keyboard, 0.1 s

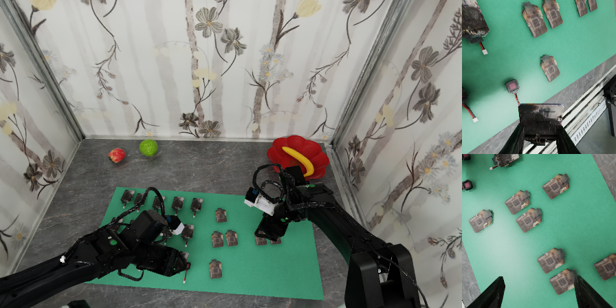R 126 749 384, -45 88 12, 44 11 89, 70. L -119 770 266, 57 82 8, 79 -51 -35, 33. Camera 874, 3 74 67, 100 -4 0

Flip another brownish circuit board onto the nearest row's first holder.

R> d7 f9 w3 q3 l3 x1 L> d1 f7 s1 k1 q1 j3 x11
